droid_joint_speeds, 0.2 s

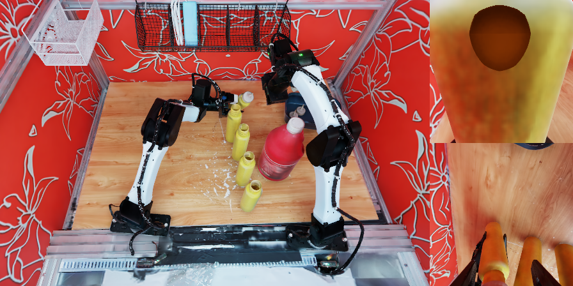R joints 23 126 136 -77 0 94, 456 -115 207, 34 14 -93, -89 -28 -37, 55. L joints -19 142 93 31 61 42, 499 -25 89, 15 -98 -15, -90 -8 -42, 48. Camera -165 44 871, 51 3 -86, 8 -100 1

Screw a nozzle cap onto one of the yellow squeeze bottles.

[-0.18, 0.12, 0.03, -0.03, -0.03, -0.57, 0.42, 0.05, -0.02, -0.12, 0.25, 0.11, -0.29, 0.53]
